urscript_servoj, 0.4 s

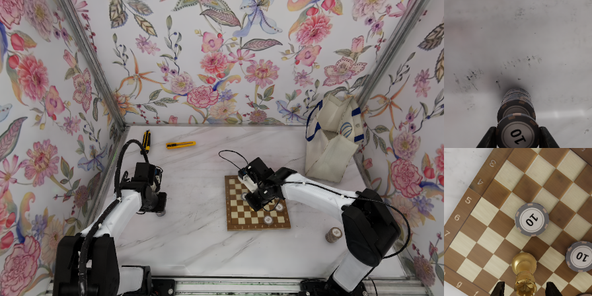R joints 39 100 68 -41 1 1, 289 -64 78, 25 17 -95, 62 -79 2, 37. L joints -2 76 45 -42 -1 2, 269 298 77, 30 -1 -95, -6 -100 -1, 38. Camera -123 54 888, 64 1 -77, 1 -100 0
servoj([0.6780, 1.7471, 1.1908, -0.7162, 0.0197, 0.0258]) # right
rq_move(155) # right
servoj([-0.0267, 1.3276, 0.7791, -0.7247, -0.0098, 0.0354]) # left
rq_move(154) # left

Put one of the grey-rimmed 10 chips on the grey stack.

servoj([0.6774, 1.7699, 1.1614, -0.6738, 0.0221, 0.0361]) # right
rq_move(158) # right
servoj([-0.0209, 1.3624, 0.7493, -0.6575, -0.0091, 0.0437]) # left
rq_move(182) # left
